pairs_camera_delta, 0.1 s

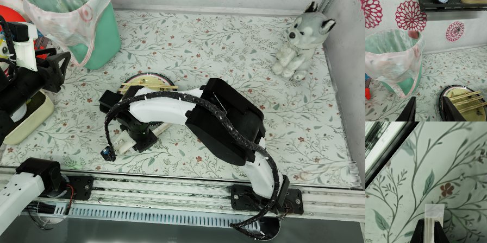R -136 76 743, -12 52 85, -64 -69 33, 12. L -298 -160 563, 32 -71 63, 95 29 -15, 36. Camera 717, -1 -43 -90

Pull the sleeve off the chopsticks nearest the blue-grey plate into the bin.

R: position x=+4 y=+1 z=-5 rotation rx=+0.0 ry=+0.1 rz=+0.0 grip=-12 | L: position x=+0 y=+0 z=+0 rotation rx=-0.1 ry=-0.1 rz=+0.1 grip=+1
